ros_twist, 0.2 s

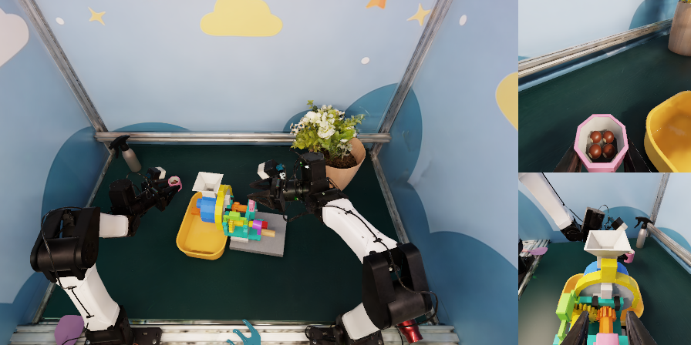R 339 -50 256, 16 96 -25, 99 -16 2, 37. L 465 239 113, 77 -59 -25, -62 -79 -4, 38. Camera -117 -63 898, 63 0 -77, 0 -100 0

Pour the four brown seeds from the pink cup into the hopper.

right_twist: {linear: {x: 0.000, y: 0.000, z: 0.000}, angular: {x: 0.00, y: 0.00, z: 0.00}}
right_gripper: {position: 0.037}
left_twist: {linear: {x: -0.039, y: -0.004, z: 0.200}, angular: {x: 0.16, y: -0.02, z: -0.14}}
left_gripper: {position: 0.000}
